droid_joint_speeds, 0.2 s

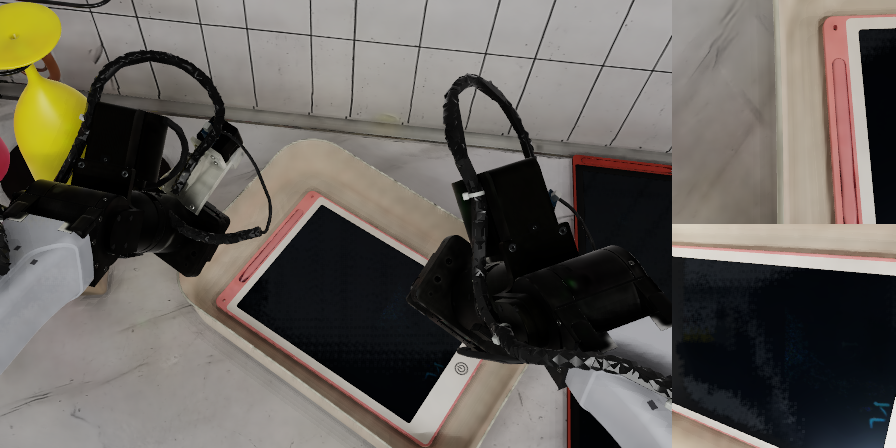R joints 28 122 112 -52 -4 53, 458 -45 135, 36 29 -89, -33 -85 -41, 43. L joints -7 126 100 -32 12 18, 540 204 76, 49 -29 -82, -49 -87 1, 3. Camera 160 24 766, 50 6 -86, 13 -99 1

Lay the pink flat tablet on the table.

[0.00, -0.01, -0.01, 0.02, 0.01, 0.00, 0.52, 0.00, 0.00, 0.00, 0.00, 0.00, 0.00, 1.00]
